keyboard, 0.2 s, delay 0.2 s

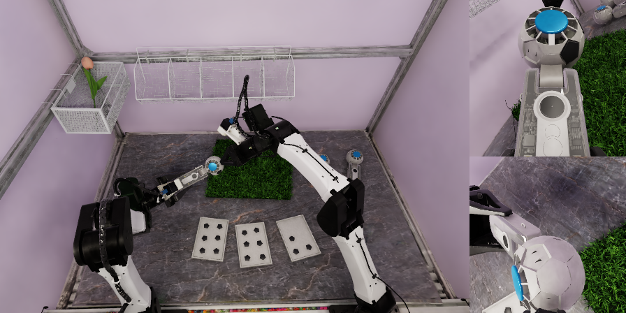R -37 676 546, -73 67 8, 50 45 74, 18. L -175 746 514, 79 8 61, 46 57 -68, 46. Camera 878, -1 77 64, 100 1 0

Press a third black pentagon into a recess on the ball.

R> a3 f2 x6 L> x46
